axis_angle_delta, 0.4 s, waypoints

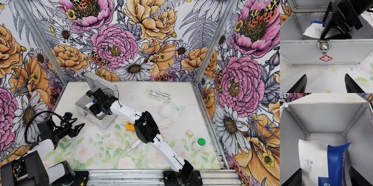R 414 226 99, 40 59 -70, 83 -56 0, 78. L 288 303 102, 77 -50 -40, -56 -83 -2, 64. Camera -130 -69 868, 65 -1 -76, 0 -100 1

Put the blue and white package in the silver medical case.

right position: 1.7 2.0 -3.5; rotation: 0.81 -0.52 0.26 4.0; gripper: 7.1
left position: 0.0 0.0 0.0; rotation: -0.13 -0.76 -0.64 0.1; gripper: 6.4
